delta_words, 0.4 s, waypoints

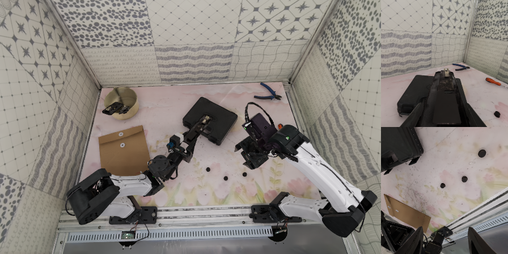R 176 743 309, -30 94 17, 54 32 -78, 55. L -22 774 404, 55 -5 83, 83 -9 -55, 49. Camera 977, -2 86 51, 100 2 0

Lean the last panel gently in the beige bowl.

R right 1 up 10 away 6 tipaway 3 cw 1 tipleft 1 open 1 L left 97 down 2 away 60 tipnear 11 ccw 28 tipright 2 close 25
